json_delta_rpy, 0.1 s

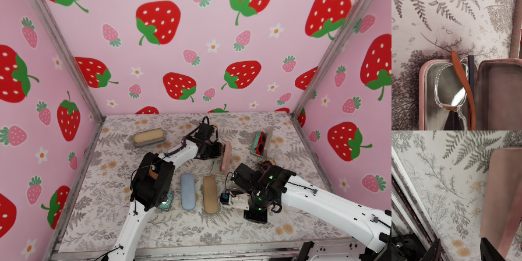R 158 -143 112, -1 -1 -100, 96 -27 -1, 41. L 464 -76 32, 25 -62 -75, -24 -79 57, 0. Camera -43 74 805, 65 -4 -76, -4 -100 2

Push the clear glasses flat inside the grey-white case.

{}
